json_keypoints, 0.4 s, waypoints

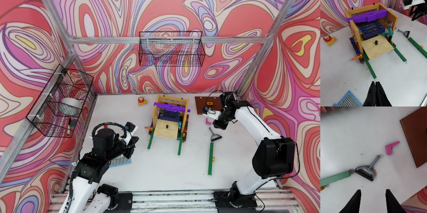R 361 -270 148, 27 4 -96, 82 -54 20, 37. L 215 172 257, 65 -56 -52, -65 -76 1, 0. Camera -119 63 905, 63 -1 -77, -2 -100 -1
{"right": {"points": [329.5, -274.9, 263.7, 337.8, -255.1, 142.2, 384.8, -285.8, 154.0]}, "left": {"points": [137.6, 239.2, 319.2, 209.0, 164.6, 257.2, 221.9, 179.9, 256.9]}}

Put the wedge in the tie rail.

{"right": {"points": [401.4, -383.5, 192.1, 381.1, -310.0, 95.1, 435.8, -326.1, 88.4]}, "left": {"points": [137.6, 239.2, 319.2, 209.0, 164.7, 257.2, 221.9, 179.9, 256.9]}}
